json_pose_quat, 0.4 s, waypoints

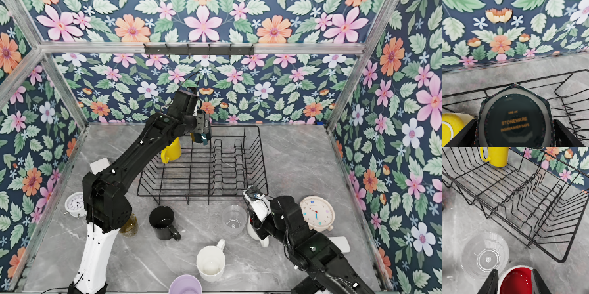R 236 -165 180, 72 40 -57, 59 -79 19, 33. L 553 18 232, 74 -24 -63, -23 -97 11, 76. Camera -115 -57 900, 63 -1 -78, -1 -100 1
{"right": {"position": [0.236, -0.165, 0.180], "rotation": [0.062, -0.825, -0.322, -0.461], "gripper": 0.033}, "left": {"position": [0.553, 0.018, 0.232], "rotation": [0.098, 0.899, -0.082, 0.419], "gripper": 0.076}}

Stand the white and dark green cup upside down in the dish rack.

{"right": {"position": [0.228, -0.192, 0.158], "rotation": [0.034, -0.921, -0.188, -0.339], "gripper": 0.034}, "left": {"position": [0.559, 0.015, 0.205], "rotation": [0.044, 0.900, -0.105, 0.421], "gripper": 0.035}}
